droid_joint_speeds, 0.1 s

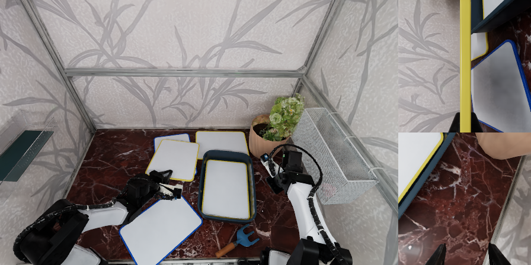R joints -14 70 53 -41 1 -44, 300 -384 151, 51 -15 -85, 38 -84 38, 43. L joints -34 87 29 42 0 84, 345 69 137, 79 -54 -28, -29 7 -95, 6. Camera -121 -34 888, 69 -3 -73, -2 -100 2

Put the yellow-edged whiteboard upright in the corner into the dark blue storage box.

[0.00, 0.00, 0.00, 0.00, 0.00, 0.00, 0.52, -0.46, 0.10, 0.11, -0.02, -0.40, -0.08, 1.00]
